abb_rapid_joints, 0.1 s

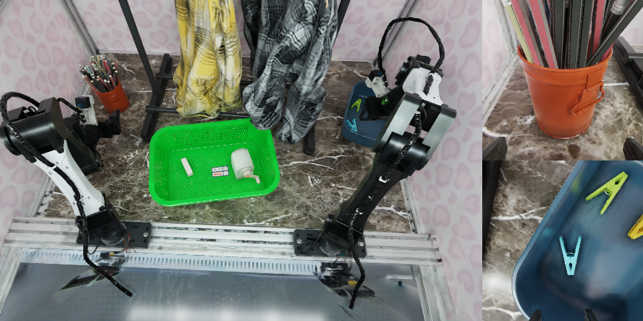R joints -27 113 92 -61 -16 -37, 390 -446 109, 23 18 -96, 22 -97 -13, 35. L joints 28 112 22 76 27 6, 389 424 72, 97 0 -23, 0 -100 1, 93. Camera -188 -47 857, 47 0 -88, 4 -100 2
T_ROB_R: MoveAbsJ [-26.6,112.7,92.4,-60.8,-15.9,-36.6], vmax, fine, tool0;
T_ROB_R: g_MoveTo 35.0;
T_ROB_L: MoveAbsJ [27.6,111.8,22.2,75.6,27.5,6.3], vmax, fine, tool0;
T_ROB_L: g_MoveTo 93.1;

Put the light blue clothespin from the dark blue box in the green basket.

T_ROB_R: MoveAbsJ [-27.7,115.6,96.5,-64.1,-18.7,-37.9], vmax, fine, tool0;
T_ROB_R: g_MoveTo 36.1;
T_ROB_L: g_MoveTo 93.9;
